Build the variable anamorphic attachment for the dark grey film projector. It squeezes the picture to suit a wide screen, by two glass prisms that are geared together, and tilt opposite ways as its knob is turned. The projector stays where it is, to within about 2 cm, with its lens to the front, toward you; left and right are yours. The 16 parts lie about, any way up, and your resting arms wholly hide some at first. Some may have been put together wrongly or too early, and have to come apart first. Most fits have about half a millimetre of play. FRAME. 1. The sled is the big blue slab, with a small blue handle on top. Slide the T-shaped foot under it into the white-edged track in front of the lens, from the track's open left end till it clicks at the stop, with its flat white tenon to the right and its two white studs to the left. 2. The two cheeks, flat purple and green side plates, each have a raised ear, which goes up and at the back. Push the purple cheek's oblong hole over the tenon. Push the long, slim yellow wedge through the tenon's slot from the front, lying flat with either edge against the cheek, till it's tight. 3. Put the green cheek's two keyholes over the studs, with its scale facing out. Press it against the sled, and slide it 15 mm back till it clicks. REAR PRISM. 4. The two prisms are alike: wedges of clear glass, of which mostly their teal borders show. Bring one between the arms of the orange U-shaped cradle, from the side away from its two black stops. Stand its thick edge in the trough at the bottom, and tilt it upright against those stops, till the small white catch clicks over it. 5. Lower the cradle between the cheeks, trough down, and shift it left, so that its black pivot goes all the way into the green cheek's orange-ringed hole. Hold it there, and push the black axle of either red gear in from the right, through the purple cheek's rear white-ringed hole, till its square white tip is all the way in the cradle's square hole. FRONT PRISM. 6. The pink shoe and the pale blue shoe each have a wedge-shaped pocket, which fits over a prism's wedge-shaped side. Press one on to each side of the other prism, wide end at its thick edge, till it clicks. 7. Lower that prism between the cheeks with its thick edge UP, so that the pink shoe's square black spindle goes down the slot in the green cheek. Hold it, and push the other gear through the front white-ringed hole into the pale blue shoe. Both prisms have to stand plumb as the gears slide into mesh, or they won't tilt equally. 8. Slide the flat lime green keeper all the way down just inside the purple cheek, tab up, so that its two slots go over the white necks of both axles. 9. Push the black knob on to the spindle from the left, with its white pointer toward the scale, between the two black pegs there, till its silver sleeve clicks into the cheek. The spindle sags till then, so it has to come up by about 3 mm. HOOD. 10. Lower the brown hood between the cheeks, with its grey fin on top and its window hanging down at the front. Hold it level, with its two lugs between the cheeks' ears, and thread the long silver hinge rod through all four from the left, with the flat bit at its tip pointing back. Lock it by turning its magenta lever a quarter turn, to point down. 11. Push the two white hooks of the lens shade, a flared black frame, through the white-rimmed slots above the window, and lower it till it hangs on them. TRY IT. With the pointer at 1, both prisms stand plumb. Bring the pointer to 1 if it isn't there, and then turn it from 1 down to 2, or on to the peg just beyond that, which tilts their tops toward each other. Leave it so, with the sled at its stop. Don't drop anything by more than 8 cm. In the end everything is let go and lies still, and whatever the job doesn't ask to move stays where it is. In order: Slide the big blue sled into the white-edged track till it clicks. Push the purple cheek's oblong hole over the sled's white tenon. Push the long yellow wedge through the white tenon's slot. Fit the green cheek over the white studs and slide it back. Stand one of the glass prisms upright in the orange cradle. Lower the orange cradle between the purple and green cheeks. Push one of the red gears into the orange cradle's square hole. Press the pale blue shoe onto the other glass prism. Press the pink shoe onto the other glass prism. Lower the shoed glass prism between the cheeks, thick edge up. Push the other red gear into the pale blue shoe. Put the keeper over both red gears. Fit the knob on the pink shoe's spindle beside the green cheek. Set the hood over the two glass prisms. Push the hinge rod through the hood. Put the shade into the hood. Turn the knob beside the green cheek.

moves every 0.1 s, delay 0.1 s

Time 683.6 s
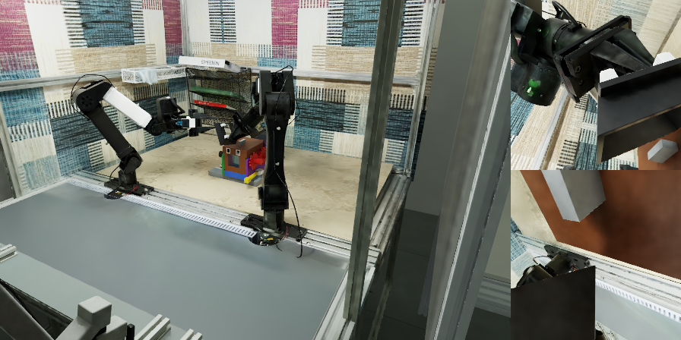C522 R479599565431572508554558439003 L468584576598494481501597477025

L500498500
L500498500
L500498500
L500498500
L500498500
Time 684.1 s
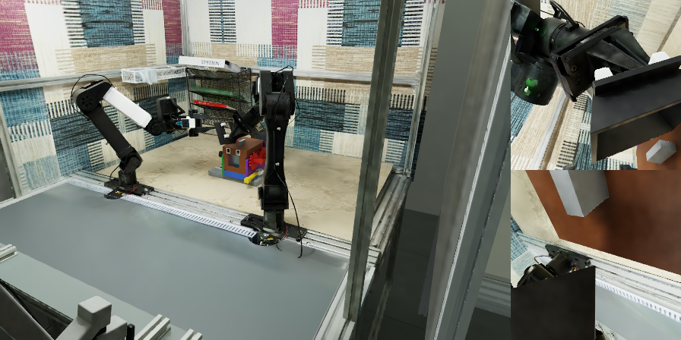C522 R479598565431572508554559440003 L468584575598495481501597477025

L500498500
L500498500
L500498500
L506497499
L510497497
L513496497
L513491497
L512487498502498497500
L510486499502498497500
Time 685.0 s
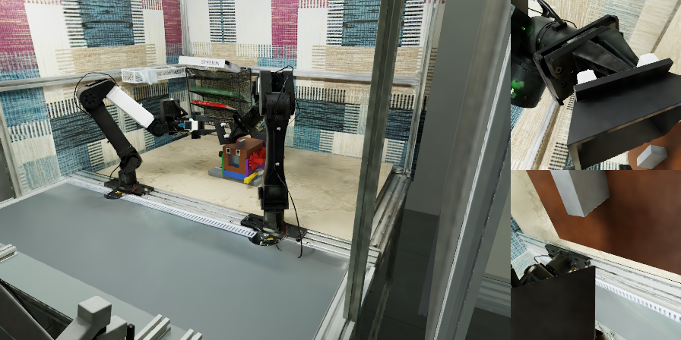C522 R479598565431572508554559440003 L470587574598497480498597476025

L510488499502498497500
L511490500
L510492500
L508490500
L505489500501499497500
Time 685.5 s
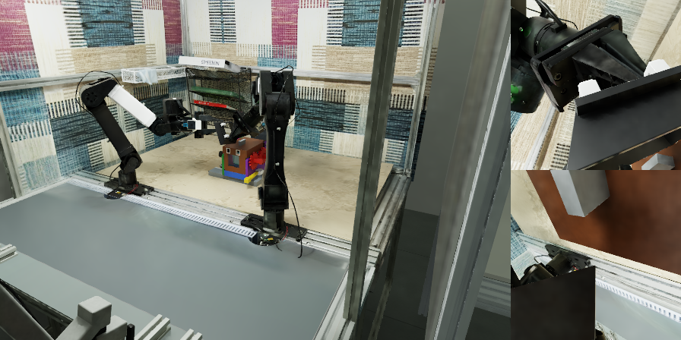C522 R479598565431572508554559440003 L473586574598497481498597477025

L504488500501500497500
L504489500501500497500
L503489499501500497500
L503491499
L501495499500500499475
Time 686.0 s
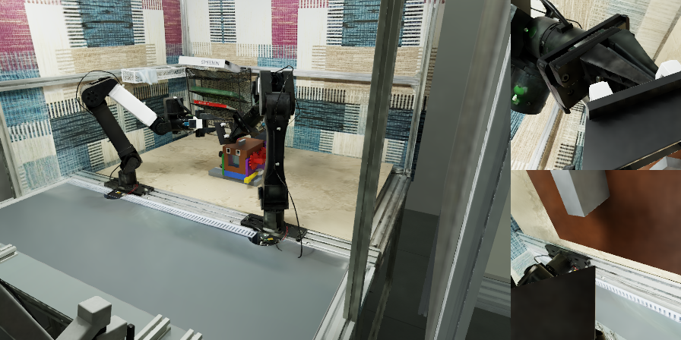C522 R479598565431572508554559440003 L474584574598496482500597478025

L501497500500500499475
L500499500500500500491
hold
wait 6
R500501500500500500516
R500500501500500500516
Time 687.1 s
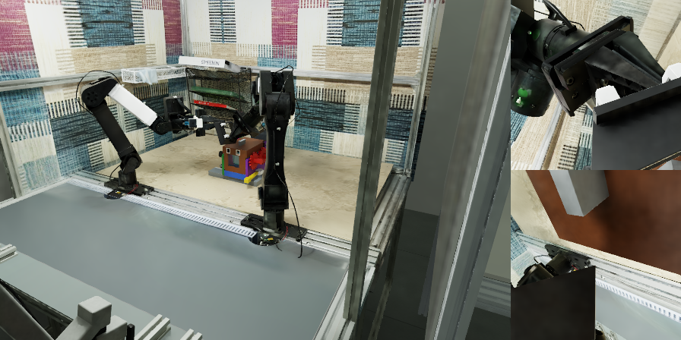C522 R479598565431572508554559440004 L474584574598495482501598478003

R506494500500500500512
R512488499
R520478498 L499502500
R524470497 L499502500
R516477496 L489492499496499502498
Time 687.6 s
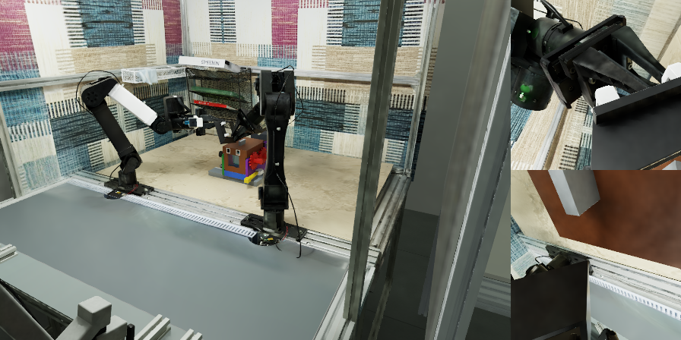C522 R484595565432573510554559440018 L474583574598495482501598478003

R506488494498498501500 L478482497493497504498
R499498494497498502500 L473476496491497504498
R496500496497498502500 L478487496486496508498
R496499500498498502500 L487506499479495514498
R496499501 L494523501474494518498
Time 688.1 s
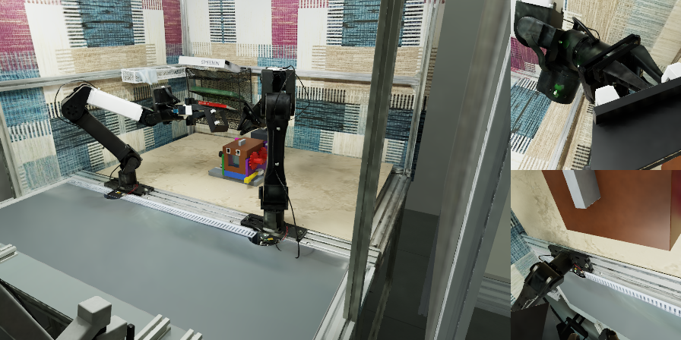C522 R488590564433573511554559440018 L466571571598491484504596472003

R497499502 L496526502473493518498
R497500502 L497524501474492516498
R498501502 L498522502474491515498
R498501501 L498521503475490513498
L498521504475489513498
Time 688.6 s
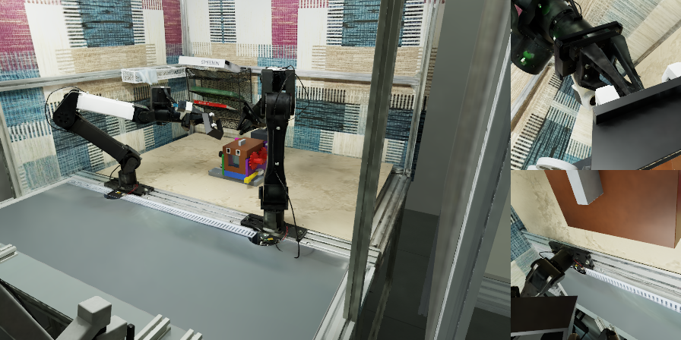C522 R488590564431572509554559440018 L463578570600505492491583444003

L497521504476488512498
L496521504476488512498
L494520505477487512498
L493520505477486512498
L491520505478485511498
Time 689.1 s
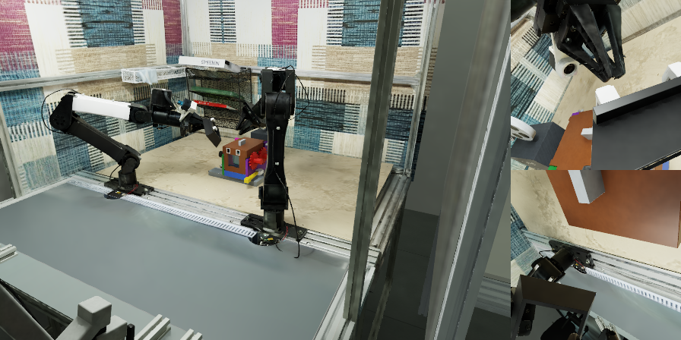C522 R487590564431572509554559440018 L462586570598519501489561422003

L490521505479485511498
L489522506479484510498
L489522506480483510498
L489522506480482510498
L490522506481481510498
